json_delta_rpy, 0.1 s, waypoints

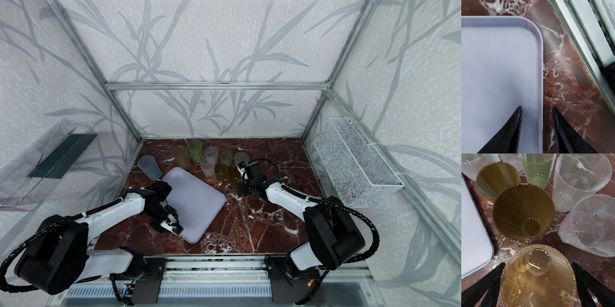R 342 -135 81, 51 26 -82, 46 -89 0, 95. L 155 203 36, -17 -25 -95, -83 55 0, 43. Camera -48 -59 799, 64 0 -77, 0 -100 0

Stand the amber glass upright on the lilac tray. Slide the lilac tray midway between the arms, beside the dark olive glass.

{"right": {"position": {"x": -1.1, "y": 0.1, "z": -11.0}, "rotation": {"roll": 0.0, "pitch": -0.7, "yaw": -0.1}}, "left": {"position": {"x": -5.7, "y": 2.4, "z": -10.9}, "rotation": {"roll": 0.3, "pitch": 0.3, "yaw": 0.8}, "grip": 0.44}}
